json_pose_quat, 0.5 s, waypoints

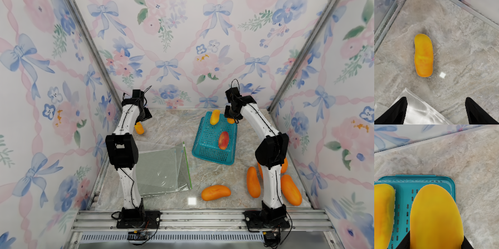R 527 -204 180, 49 -16 -86, -26 -96 3, 44. L 515 358 159, 40 17 -90, 51 -86 6, 76. Camera -113 73 882, 63 0 -78, 0 -100 0
{"right": {"position": [0.527, -0.204, 0.180], "rotation": [0.049, 0.956, -0.124, 0.260], "gripper": 0.044}, "left": {"position": [0.515, 0.358, 0.159], "rotation": [0.032, -0.939, -0.262, -0.220], "gripper": 0.076}}

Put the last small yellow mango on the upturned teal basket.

{"right": {"position": [0.528, -0.203, 0.182], "rotation": [0.046, 0.956, -0.123, 0.261], "gripper": 0.040}, "left": {"position": [0.526, 0.380, 0.127], "rotation": [0.039, -0.936, -0.282, -0.208]}}
